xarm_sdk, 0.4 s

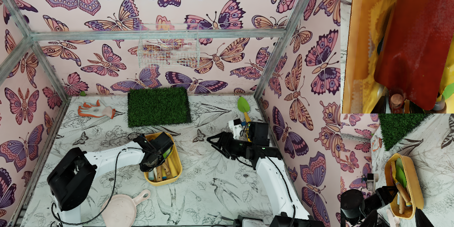R 300 -212 196, 50 71 -50, -8 -53 -84, 44. L 292 35 47, 32 2 -95, 39 -91 11, 28. Camera -107 -40 888, 63 -1 -78, -2 -100 0
right.set_servo_cartesian([299.7, -211.8, 196.0, -120.7, -12.1, -28.4])
right.set_gripper_position(411)
left.set_servo_cartesian([291.9, 35.1, 46.6, 173.4, -17.2, 25.3])
left.set_gripper_position(267)

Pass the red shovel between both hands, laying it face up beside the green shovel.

right.set_servo_cartesian([303.8, -190.9, 219.9, -110.6, -11.7, -30.6])
right.set_gripper_position(415)
left.set_servo_cartesian([291.6, 35.4, 46.5, 173.5, -17.2, 25.3])
left.set_gripper_position(257)
